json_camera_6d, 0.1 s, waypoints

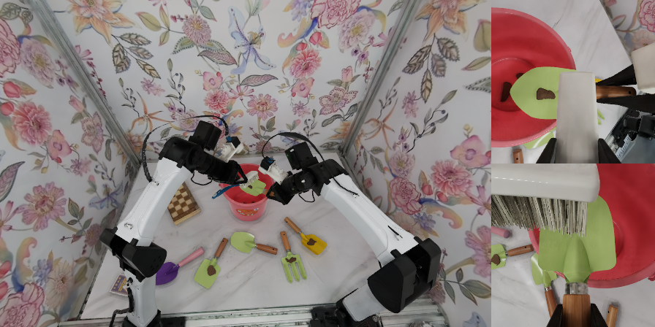R 88 104 700, -52 35 78, 61 -49 63, 21. L -17 51 664, 67 36 65, 69 3 -72, 33. Camera 822, -3 -68 -73
{"right": {"position": [0.088, 0.104, 0.700], "rotation": [-0.603, -0.797, -0.040, 0.605, -0.490, 0.628], "gripper": 0.021}, "left": {"position": [-0.017, 0.051, 0.664], "rotation": [0.279, -0.931, 0.235, 0.692, 0.026, -0.721], "gripper": 0.033}}

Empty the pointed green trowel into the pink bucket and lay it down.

{"right": {"position": [0.088, 0.104, 0.700], "rotation": [-0.607, -0.793, -0.046, 0.602, -0.497, 0.624], "gripper": 0.000}, "left": {"position": [-0.007, 0.071, 0.670], "rotation": [0.318, -0.914, 0.250, 0.690, 0.043, -0.722], "gripper": 0.000}}
